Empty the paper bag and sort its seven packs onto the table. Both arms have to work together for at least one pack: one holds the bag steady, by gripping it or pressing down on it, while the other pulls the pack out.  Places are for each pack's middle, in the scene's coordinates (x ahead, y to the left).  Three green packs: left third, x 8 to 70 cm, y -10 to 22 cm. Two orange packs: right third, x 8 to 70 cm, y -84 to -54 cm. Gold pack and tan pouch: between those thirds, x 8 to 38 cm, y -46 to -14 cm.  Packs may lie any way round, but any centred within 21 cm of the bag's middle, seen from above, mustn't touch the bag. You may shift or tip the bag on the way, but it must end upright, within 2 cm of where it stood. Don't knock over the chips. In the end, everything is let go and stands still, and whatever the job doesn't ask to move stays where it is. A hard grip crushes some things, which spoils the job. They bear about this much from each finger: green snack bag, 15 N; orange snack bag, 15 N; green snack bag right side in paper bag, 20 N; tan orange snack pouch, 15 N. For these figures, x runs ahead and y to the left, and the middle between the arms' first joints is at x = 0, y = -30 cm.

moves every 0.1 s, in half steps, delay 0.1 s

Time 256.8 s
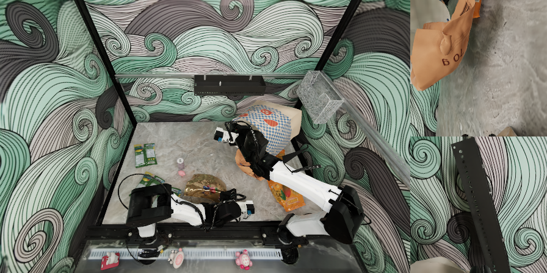C549 R529629384469500595526404509003 L536692332549539578508587451013

R467528479516472495497
R469526478515472494497
R475518483512478496497
R478512484512480496497
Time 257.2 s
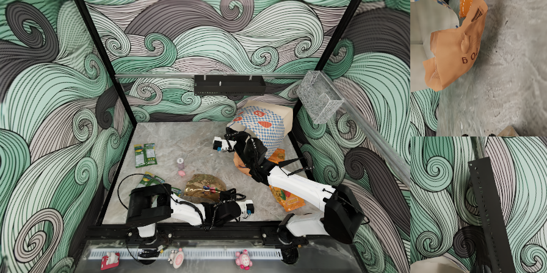C549 R525635381458498591522403508003 L536692332548539578508587451013

R484510485510482497497
R488514487510484497497
R489516488509486496497
R491514491508488497497
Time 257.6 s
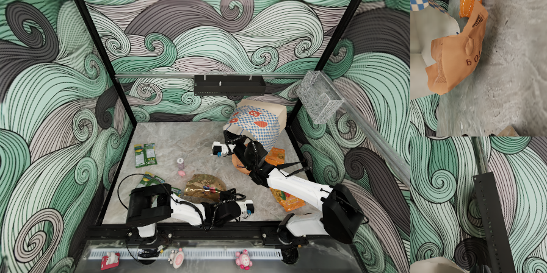C549 R523638379451496587520402506003 L536692332548539578508587451013

R491512491508488497497
R494514492508488497497
R495512494508490497497
R498508497506494498497
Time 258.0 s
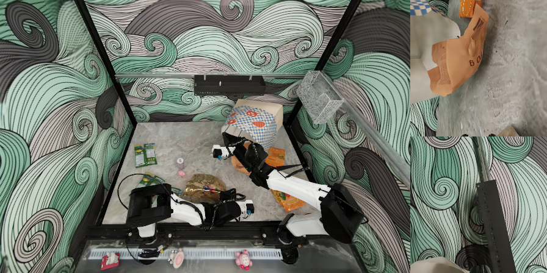C549 R521640377447495584519402506003 L536692332548539578509587451013

R499502498506496498497
hold
hold
R503504500
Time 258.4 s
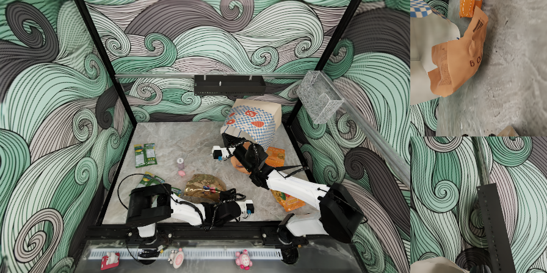C549 R521640377445494583519402505003 L536692332548539578509587451013

R503504500
hold
hold
hold
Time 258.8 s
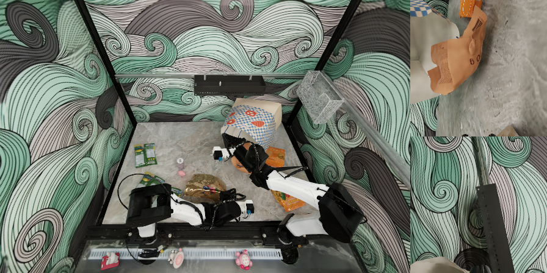C549 R521640377445493583518402504003 L536692332548539578509587451013

hold
hold
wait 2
L511506505495492489500
L523512508489484478500
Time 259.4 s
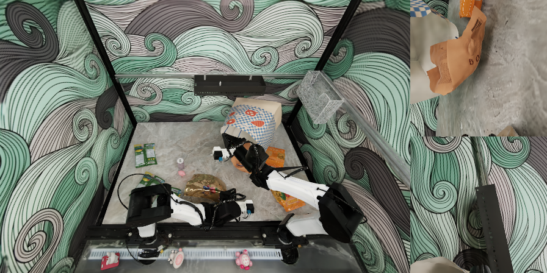C549 R521640377444492583518402503003 L536692332548539578509587451013

L534518512486478468500
L542516517483474460500
L546508519484472455500
L547500520485470449500
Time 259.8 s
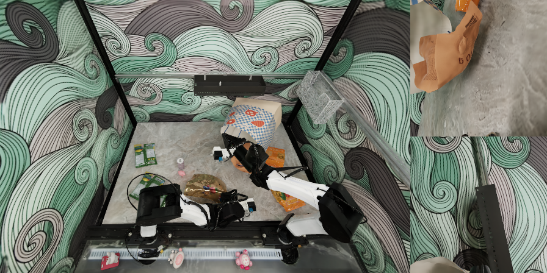C549 R521640377444492583518402503003 L538697333545541579522581446013

L547500520485468449500
L543504521485466449500
L540506521483466450500
L537508520483468450500
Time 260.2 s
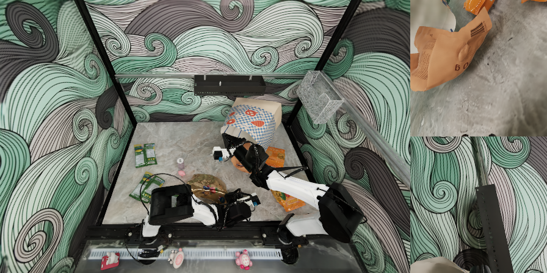C549 R521640377444492583518402503003 L545699336542538582546569444013

R496514508497502500497 L537512523485468452500
R491528514495506496497 L535518524484468455500
R487538519495508496497 L534524527484468457500
R484536519496510495497 L533528528484468457500
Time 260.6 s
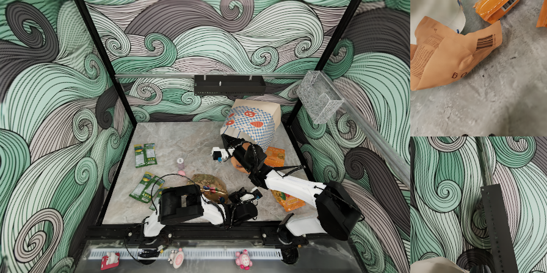C549 R520644378445496583516402506003 L551702338539536585568551447013

R487526519499510498497 L531530529483468460500
R486518515502510499497 L527534530483468460500
R486512515502508499497 L524534530483468463500
R487506512503508500497 L523536528483468463500
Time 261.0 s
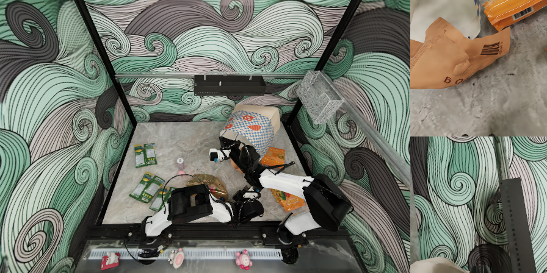C549 R519653382448502586512401509003 L557706343534537587586526455013

R489492508504506502497 L514528519488476474500
R489490508504506502497 L505520511493484488500
R487496512501508502497 L496516505499490498500
R485502513500508500497 L498512504501494502500
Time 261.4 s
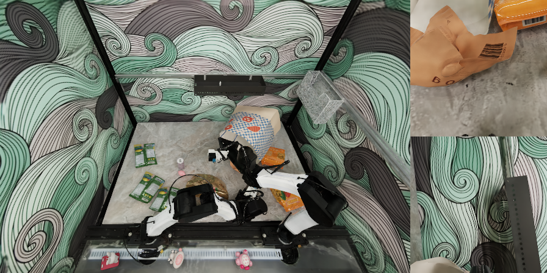C549 R518655383450502587511401509003 L559708345531538587591513462013

R485506513497506500497 L501510504502496503500
R487510512497506500497 L501510504502496506500
R488514511494506499497 L500508503502496506500
R487516509494506499497 L498504501
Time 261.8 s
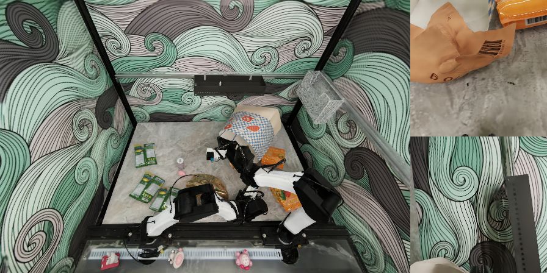C549 R517655385452501588511401507003 L559709345530538588592513463013

R487522509493506498497
R487522509493504498497
R490520507492504499497
R494518505492502499497
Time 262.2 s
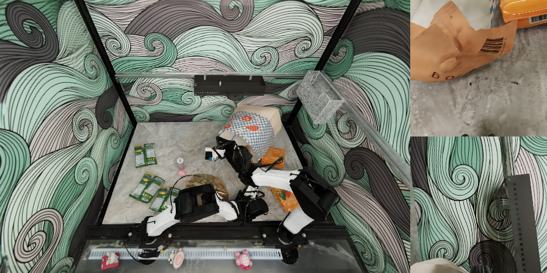C549 R516656386454501589510401507003 L558709345528538588592515465013

R495518504492502499497
R494518502492502499497
R492518503492502499497
R494518502492502499497
R496518501492502499497
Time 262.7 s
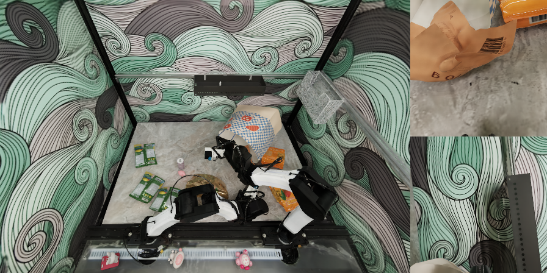C549 R515656386454501589510401507003 L558709346528538588592515465013

R497516500493500500497
R499516498493500500497
R499514498494500499497
R499514498
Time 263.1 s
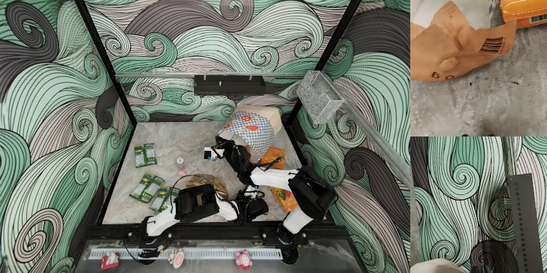C549 R515656386454502589511401508003 L558709346528538588592515465013

R500514500
R503512500
R503512500
R503512500
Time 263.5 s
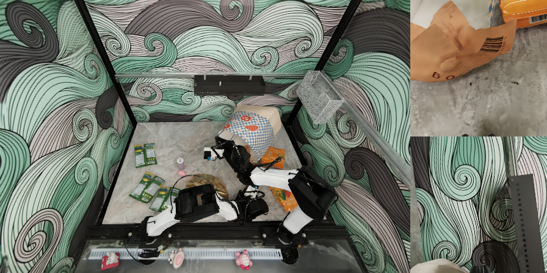C549 R514657386454502589511401508003 L558709346528538588592515465013

R503512500
R503510500
R503510500
R503510500
R503510500
R503510500
R502510499
R500510500
R500510500
R503508500
R502508499 L507486502510500510500
R500508500 L511472505521500522500
R500508500 L515460507530498530500
R502508499 L512452506534498537500
R500508500 L514448502538496539495
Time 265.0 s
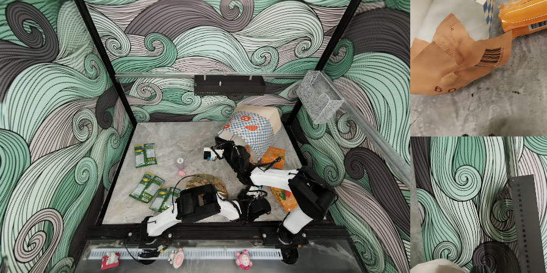C549 R514657386454503589511401509003 L560706347525533591591526466013

R500506500 L513446501538496539495
R502506499 L513444501538496539500
R503506500 L511442502538496539500
R503506500 L508454501530496528500
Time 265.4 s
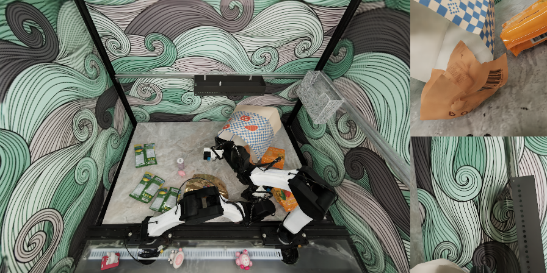C549 R514657386454503589510401509003 L563700348520520596583549473006

R503506500 L504466499518498514500
R503504500 L502476496509498506500
R503504500 L502482496
R503504500 L502486496
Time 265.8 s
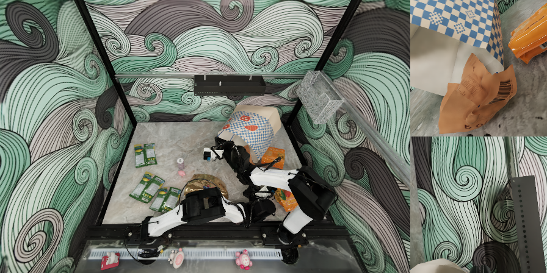C549 R514657386454503589510401509003 L563697348517513598577560479006

R503504500 L504486495
R503504500 L504490495
R503504500 L504492495
R503504500 L502494499
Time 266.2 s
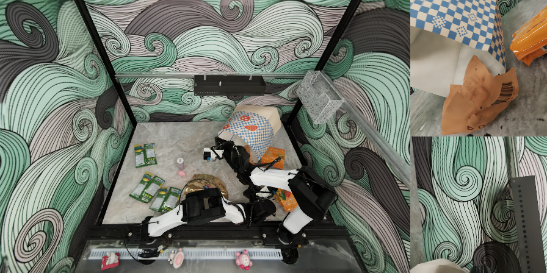C549 R514657386454503589510401509003 L564696348517512598578560479006

R503504500 L501496502
R503504500 L501496502
R503504500 L501496502
R503504500
R503504500
R503504500
R503504500 L507502527502498499500
R503504500 L518506551
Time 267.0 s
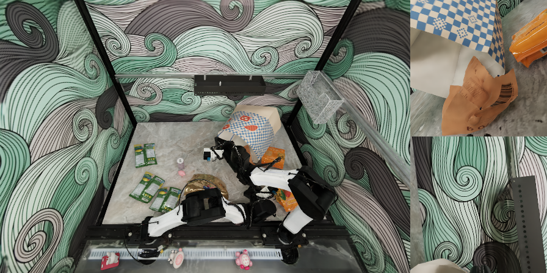C549 R514657386454503588510401509003 L564695348517512598578559479006

R503504500 L526514570503496500500
R503504500 L522528578502496503500
R503504500 L515536561500498507500
R503504500 L515534544499502508500
